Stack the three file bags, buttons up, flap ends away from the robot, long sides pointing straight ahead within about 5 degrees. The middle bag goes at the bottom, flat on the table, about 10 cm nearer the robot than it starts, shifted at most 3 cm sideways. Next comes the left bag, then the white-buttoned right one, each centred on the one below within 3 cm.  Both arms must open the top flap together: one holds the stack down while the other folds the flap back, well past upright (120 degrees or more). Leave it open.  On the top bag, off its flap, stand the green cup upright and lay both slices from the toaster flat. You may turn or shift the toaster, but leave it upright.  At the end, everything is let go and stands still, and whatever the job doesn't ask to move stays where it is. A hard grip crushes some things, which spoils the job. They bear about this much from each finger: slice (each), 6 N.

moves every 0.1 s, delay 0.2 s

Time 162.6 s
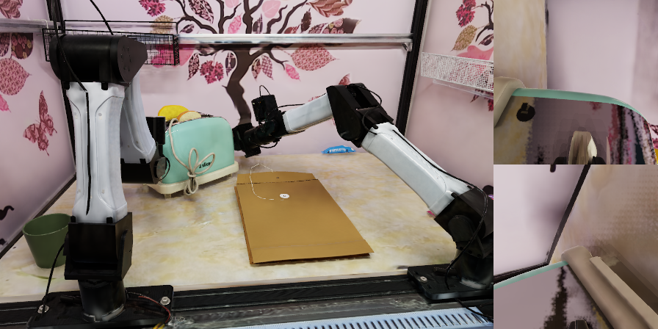C520 R485585512429544555531590469000 L431573464459514590500401515016

R561471525500515495500 L504489490506492498490
R564465526501516495500 L505491489505492498490
R570476518501517494500 L503493492503494498490
R576488508500518493500 L502495492502495498490
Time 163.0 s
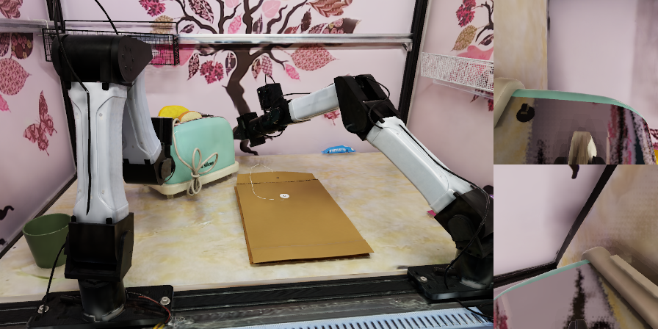C520 R489576513428543555531590470000 L432573462454513588499401515016

R580493505501520493500 L500497494502497498490
R570487513504519495500 L499498495502498498490
R565483517507519495500 L499499495501498498490
R562483518507519495500 L499500495
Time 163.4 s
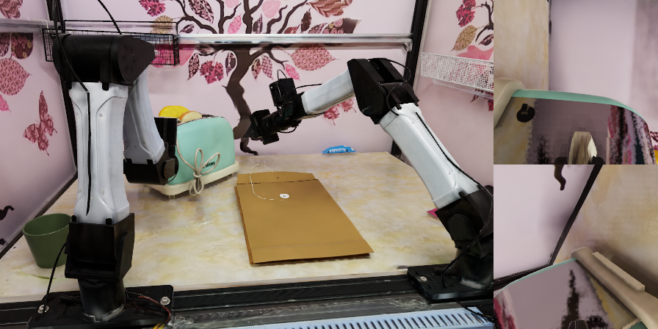C520 R499574509432547555533588465000 L433573461452514587498401515016

R563486516506519495500 L499501495500498499490
R561486517505519495500 L499501495
R559486519505518496500 L499502495
R556487519505518496500 L498503494
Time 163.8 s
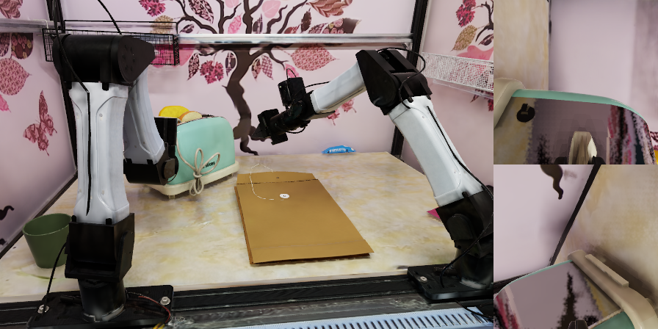C520 R506573507434547558533588466000 L433573461452514587498401515016

R554489518505517495500 L499503494
R553490517504517495500 L499503494499498499490
R552489517504517495500 L499504494
R553489517504518495500 L499504494
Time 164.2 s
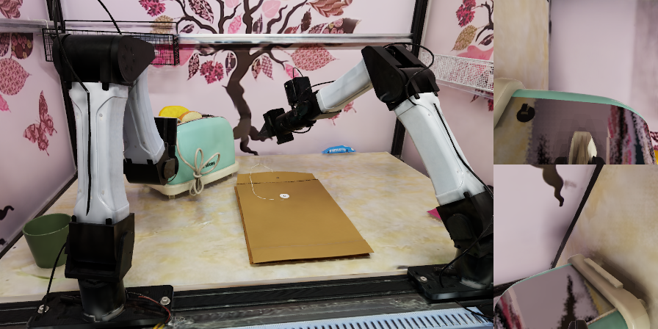C520 R510573506435546561532589466000 L433573461452514587498401515016

R551489518504517495500 L498504494
R549490519503517496500 L499504494
R546490519503516496500 L499504494
R546491519503516496500 L499504494
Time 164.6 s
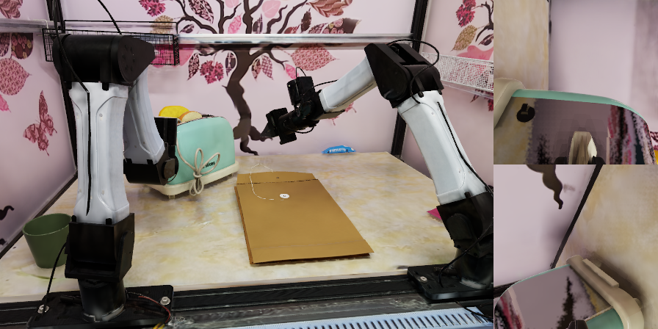C520 R512572505437546562532589467000 L433573461452514587498401515016

R545492518503516496500 L499504494
R545491518503516496500 L499504494
R540491518503515496500 L498504494
R527493514503512497500 L498504494
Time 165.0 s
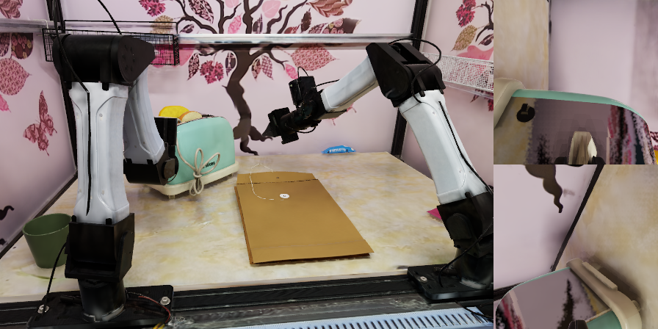C520 R516572506438546564532589466000 L433573461452514587498401515016

R513500507501507497500 L499504494
R506506503499504498500 L499504494
R501506500 L499504494
R500506499 L499504494
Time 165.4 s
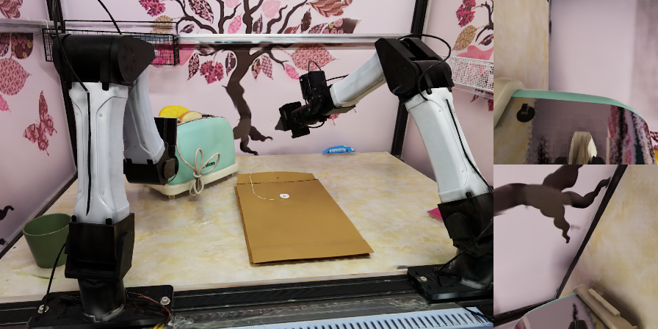C520 R524568511447545572530589466000 L433573461452514587498401515016

R499506498 L498504494
R498506498 L499504494
R498506498 L499504494
R498505498 L499504494
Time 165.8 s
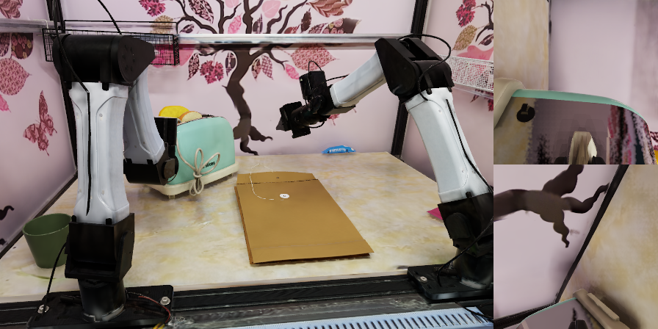C520 R525568511448545573530589466000 L433573461452514587498401515016

R498504498 L499504494
R498504499 L499504494
R498503499 L498504494
R499503500 L499504494
R499502500 L499504494
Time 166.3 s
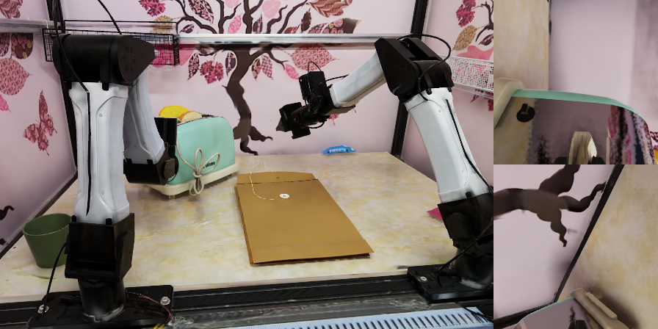C520 R525569511448546572530589465000 L433573461452514587498401515016

R499502500 L499504494
R500502500 L499504494
R500502500 L499504494
L498504494
R500502500 L498504494
R506502501 L500503496499499499530
R512502501 L500502498500499499530
R529502496501502499500 L501499501501500500524
R544499492502504498500 L502487507506500500500
R560490484504508497500 L502484500506500500500
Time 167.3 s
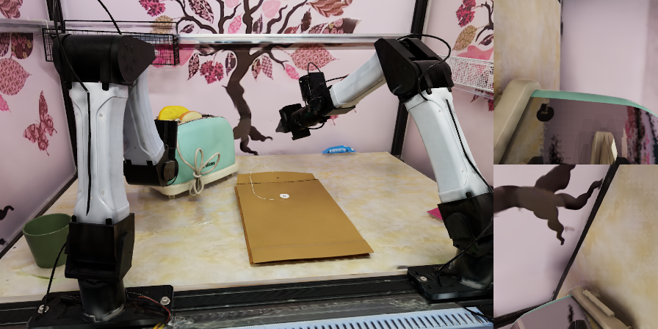C520 R525570510448547571531588464000 L433576460452518586498402519044

R565472481509510497500 L502482493506500500500
R564463478513511497500 L501473479506505506500
R562464478514512496500 L500464467506509511500
R560471481513512495500 L498449478506521525500
